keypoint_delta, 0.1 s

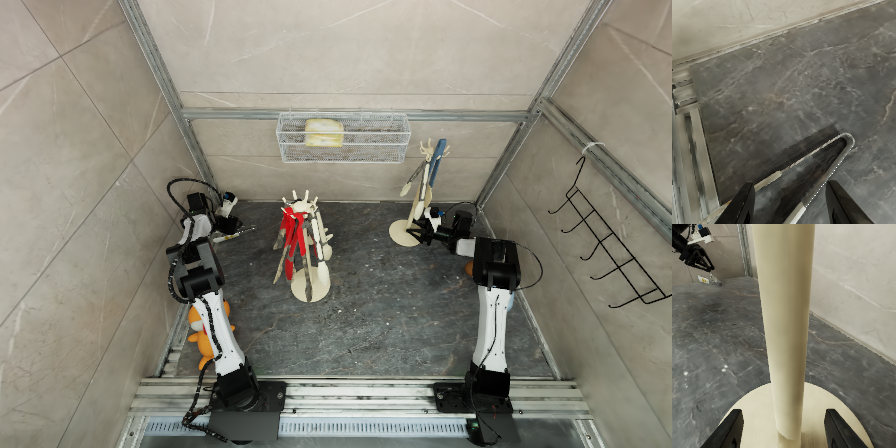R 307 827 685, -88 14 45, 45 2 89, 55. L -395 821 693, 24 73 64, 93 1 -36, 47. Camera 885, 1 77 64, 100 -1 0

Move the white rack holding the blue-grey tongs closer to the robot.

R497499504499502503507500509 L500500500504500498496500502
